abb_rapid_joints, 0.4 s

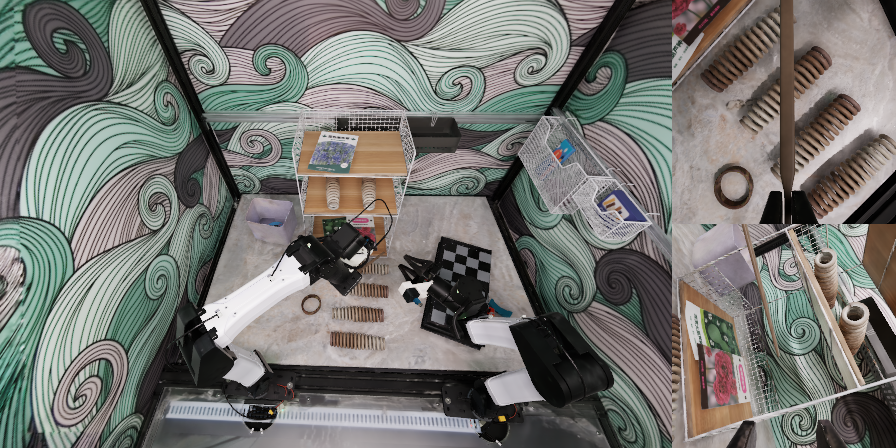R joints 20 88 19 70 -29 -66, 321 -95 183, 64 77 1, 30 -26 92, 35. L joints -44 85 83 -65 -1 -1, 242 70 216, 30 -27 -92, -69 -73 -1, 6. Camera -101 60 897, 61 7 -79, 8 -100 -2
T_ROB_R: MoveAbsJ [20.3,88.3,18.9,69.6,-29.5,-66.3], vmax, fine, tool0;
T_ROB_R: g_MoveTo 34.5;
T_ROB_L: MoveAbsJ [-44.2,84.7,82.6,-64.9,-0.9,-1.0], vmax, fine, tool0;
T_ROB_L: g_MoveTo 5.5;

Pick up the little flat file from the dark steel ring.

T_ROB_R: MoveAbsJ [22.9,89.7,21.9,69.7,-33.4,-74.0], vmax, fine, tool0;
T_ROB_R: g_MoveTo 34.4;
T_ROB_L: g_MoveTo 0.0;
